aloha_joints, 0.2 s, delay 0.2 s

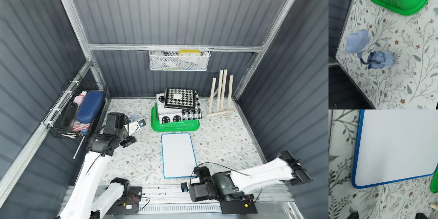R joints 98 71 48 -61 37 -11, 68 -92 116, 57 16 -81, 77 25 59, 51. L joints -12 52 67 -61 -6 56, 247 269 266, 69 -6 -72, -67 -43 -60, 88. Camera -131 90 864, 65 -1 -76, -1 -100 1
[-0.214, 0.910, 1.165, -1.061, -0.102, 0.980, 0.98, 1.702, 1.238, 0.833, -1.063, 0.643, -0.200, 0.56]

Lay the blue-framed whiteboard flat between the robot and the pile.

done
